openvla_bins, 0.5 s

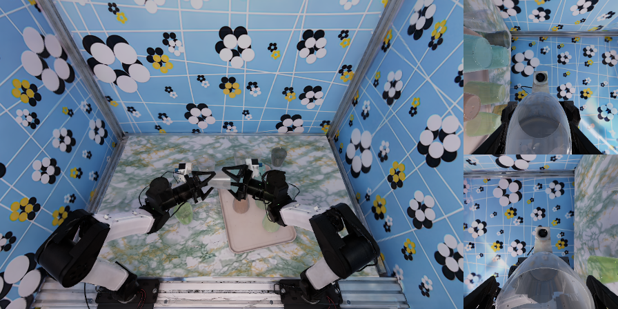R -20 84 780, -92 -29 25, 0 64 77, 90. L -69 90 780, 87 -38 31, -1 -64 -77, 61. Camera 876, -1 -63 -77

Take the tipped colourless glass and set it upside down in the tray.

165 132 127 126 136 121 254 121 131 127 131 121 135 56
